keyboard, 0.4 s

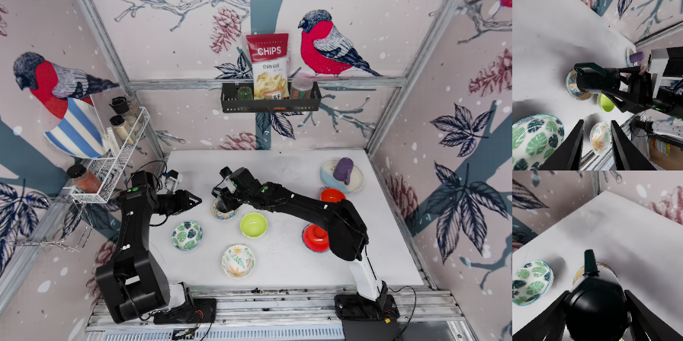R -114 726 485, -58 67 46, 68 10 72, 68. L -223 672 419, 63 64 44, 74 -67 -9, 32. Camera 881, -1 76 65, 100 1 0

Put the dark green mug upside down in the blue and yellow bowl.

R> f9 x7 L> a6 f7 w3 k1 e2 j2 x1
